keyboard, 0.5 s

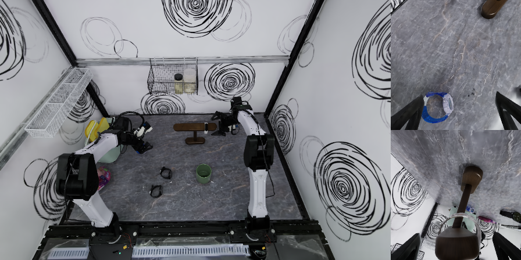R 98 734 647, -72 67 20, 2 31 -95, 91. L -279 766 562, 44 78 44, 67 4 -74, 91. Camera 882, 0 76 65, 100 0 0

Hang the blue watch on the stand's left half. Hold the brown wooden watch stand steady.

L> a46 f26 s9 k3 q14 l2
